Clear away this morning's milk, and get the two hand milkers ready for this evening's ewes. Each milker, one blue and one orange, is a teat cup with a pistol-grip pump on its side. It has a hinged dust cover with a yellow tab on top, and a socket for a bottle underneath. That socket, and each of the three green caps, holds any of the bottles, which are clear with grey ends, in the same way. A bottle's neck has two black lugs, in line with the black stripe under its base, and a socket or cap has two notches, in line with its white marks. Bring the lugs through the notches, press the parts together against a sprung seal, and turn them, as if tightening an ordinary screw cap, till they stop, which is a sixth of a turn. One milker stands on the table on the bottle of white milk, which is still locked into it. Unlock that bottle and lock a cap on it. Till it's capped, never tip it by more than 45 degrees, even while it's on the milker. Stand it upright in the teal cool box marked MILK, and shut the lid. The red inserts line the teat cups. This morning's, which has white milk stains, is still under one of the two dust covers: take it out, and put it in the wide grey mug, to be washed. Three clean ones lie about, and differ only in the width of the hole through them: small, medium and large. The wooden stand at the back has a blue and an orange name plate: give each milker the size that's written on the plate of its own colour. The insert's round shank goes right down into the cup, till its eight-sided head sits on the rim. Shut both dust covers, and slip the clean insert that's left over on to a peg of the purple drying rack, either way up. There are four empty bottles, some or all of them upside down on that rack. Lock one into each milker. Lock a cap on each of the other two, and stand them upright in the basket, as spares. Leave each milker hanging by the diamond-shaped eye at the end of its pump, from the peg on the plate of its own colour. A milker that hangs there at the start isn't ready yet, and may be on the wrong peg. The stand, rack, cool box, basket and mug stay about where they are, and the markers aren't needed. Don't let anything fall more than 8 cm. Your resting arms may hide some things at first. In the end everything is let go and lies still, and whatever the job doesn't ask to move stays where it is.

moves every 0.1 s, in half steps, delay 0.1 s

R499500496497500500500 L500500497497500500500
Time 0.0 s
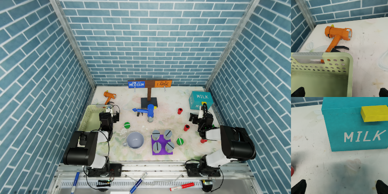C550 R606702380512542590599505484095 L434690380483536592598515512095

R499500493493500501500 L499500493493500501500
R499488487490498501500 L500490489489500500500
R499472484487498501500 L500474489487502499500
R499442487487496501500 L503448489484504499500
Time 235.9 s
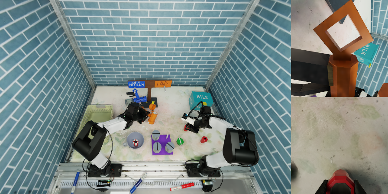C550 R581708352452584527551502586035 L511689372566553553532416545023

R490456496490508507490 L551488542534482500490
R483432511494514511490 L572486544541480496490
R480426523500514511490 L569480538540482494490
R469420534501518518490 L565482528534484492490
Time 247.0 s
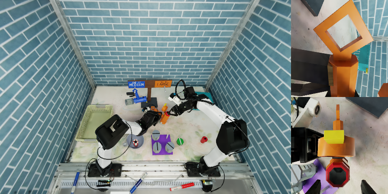C550 R547678367435574518564541565055 L534694375562535570528407523023

R506482494
R506482494
R507482496
R504484496
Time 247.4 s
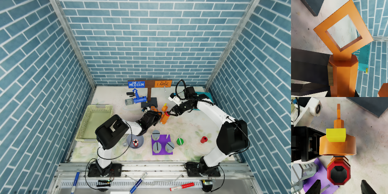C550 R547677366435574518564540565055 L534694375562535570528407523023

R503490497
hold
hold
hold
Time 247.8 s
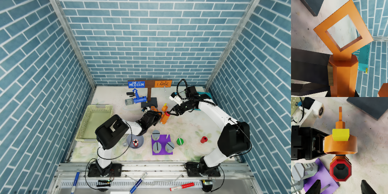C550 R548675366435573519564539566055 L534694375562535570528407523023

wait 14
R506496486497498500500 L507500493499512499490
R511486469494498500500 L514500486496522499490
R517470458494498500500 L514498480494532497490
R518456453 L513496479496536499490
R517452455 L506500483497534500490
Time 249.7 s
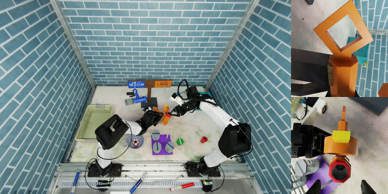C550 R550674363435574517564541565055 L536693373569535564527406522023

R511464469 L503506486497526503490
R508466477503498500500 L503508480494532503490
R507466484504500501500 L501508479494536503490
R507466487507500501500 L499508482494534503490
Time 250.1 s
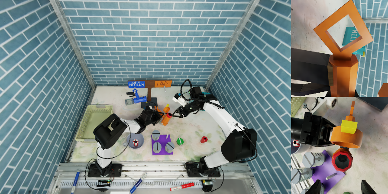C550 R552670358435574516564542565055 L537692372578533554527406519023

R504470493507500501500 L499508479494538503490
R500476497507500501500 L501508473493544501490
R499482499 L499508476493544501490
R497484500 L494510483490542501490
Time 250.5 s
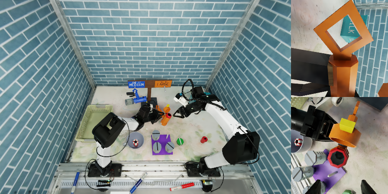C550 R553668357435574518564541565055 L538689371586532540528405515023

R497484500 L494518489490530504490
R497484500 L494526492490522504490
R499486501 L496538487490516507490
R499488501 L494548486489512508490
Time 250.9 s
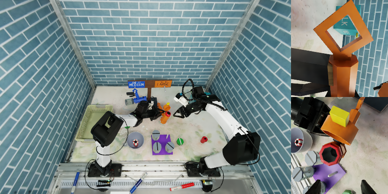C550 R553667357435573519564540566055 L538685372591528530526404511023

R499494501 L492550489487508510490
L492550492487506510490
L492550494489504511490
L492548494490504510490
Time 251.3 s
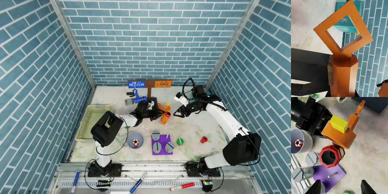C550 R553665357435573520564539566055 L538685371592528528526404511023

L493544496490504510490
L496534496492502506490
L499520496494502503490
L500504497
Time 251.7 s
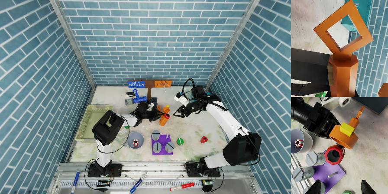C550 R553665357435573519564540566055 L537690371591533525531406514023

hold
hold
hold
hold
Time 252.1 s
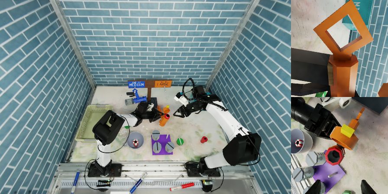C550 R553665357435573519564540566055 L537691370591533524531406515023

R499494490499488501500
R499490482500476503500
R497476497504464507484
R501472516506458508484
R500480545511460508477
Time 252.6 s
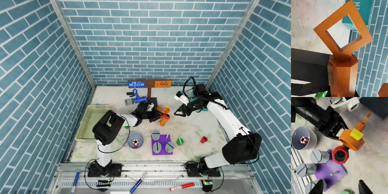C550 R552661357431571515556538573044 L537691370591533524531406515023

R497488559516464510485
R496498552514470508492
R484510558517470508486
R475522562518470507486
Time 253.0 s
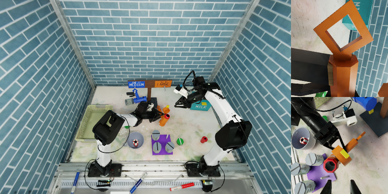C550 R552656368426567511542533585022 L537691370591533524531406515023

R473526552517474506493
R462542547513478504488
R451550541513480504488
R455540531511484503500
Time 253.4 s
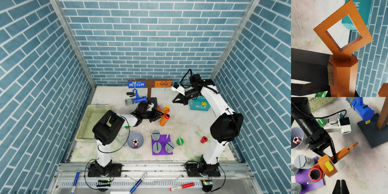C550 R549659376424564508532526591001 L537691371591533524530406514023

R453548524508490503500
R452552517506494503500
R455556500499494501500
R462552487494496500500
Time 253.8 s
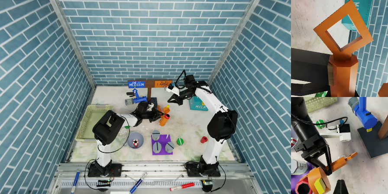C550 R542664379422563507526521594000 L537690371591533525530406514023

R489530472493498499500
R511514458493502499500
R523494438
R527480422501502501500
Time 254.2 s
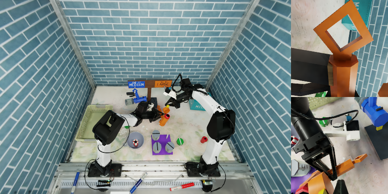C550 R539669374422563503524525594000 L537690371591533524530406514023

R521490414
R514512409501502501500
R507538419
R503552429494500500500
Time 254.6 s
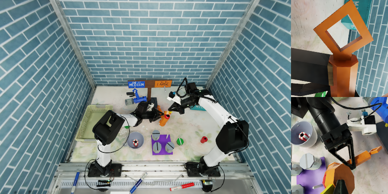C550 R543666361422562506524522595000 L537690370591533524530406514023

R497548452
R494544466493498499500
R503526475493498499500
R511514477493498499500
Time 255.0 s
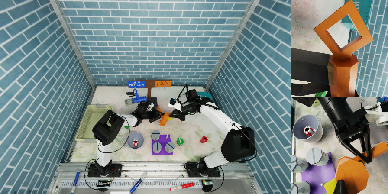C550 R543671353422562505524523594000 L537691370591533524530406514023

R525492480493498499500
R535476482493498499500
R538466493497500500500
R531464500500502500500
